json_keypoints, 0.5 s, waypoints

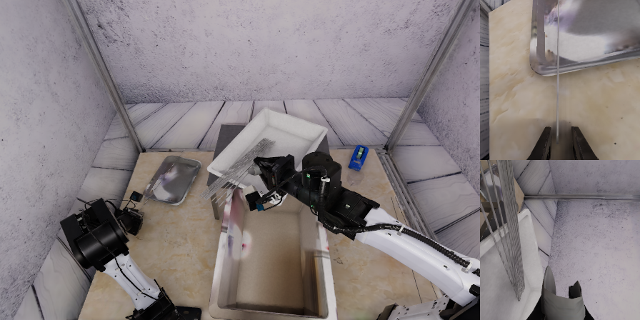R 298 53 377, 63 76 -16, 10 13 99, 21. L 336 511 17, 77 -4 -64, -26 -94 -24, 19. Camera -150 43 883, 67 9 -74, 9 -100 -4
{"right": {"points": [222.2, -38.0, 396.7, 296.2, 50.1, 357.0, 300.3, 55.3, 397.2]}, "left": {"points": [244.0, 516.4, 93.6, 331.4, 493.0, 12.4, 341.3, 529.3, 21.9]}}

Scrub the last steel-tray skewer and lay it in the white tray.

{"right": {"points": [222.1, -38.1, 396.5, 296.3, 50.3, 358.5, 300.1, 55.1, 396.0]}, "left": {"points": [247.4, 518.3, 95.2, 335.1, 495.3, 14.1, 345.2, 532.2, 24.2]}}
